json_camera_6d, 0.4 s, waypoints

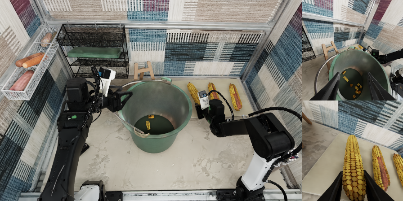R 274 16 1010, -14 -46 88, 94 -34 -3, 47. L -103 -34 701, 72 -36 59, 69 38 -62, 59. Camera 885, 1 -62 -79
{"right": {"position": [0.274, 0.016, 1.010], "rotation": [-0.315, -0.821, -0.476, 0.939, -0.341, -0.033], "gripper": 0.047}, "left": {"position": [-0.103, -0.034, 0.701], "rotation": [0.005, -0.853, -0.521, 0.689, 0.381, -0.617], "gripper": 0.059}}

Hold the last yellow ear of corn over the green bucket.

{"right": {"position": [0.272, 0.002, 1.001], "rotation": [-0.292, -0.791, -0.538, 0.945, -0.323, -0.038], "gripper": 0.003}, "left": {"position": [-0.103, -0.034, 0.701], "rotation": [0.005, -0.854, -0.520, 0.689, 0.380, -0.617], "gripper": 0.059}}
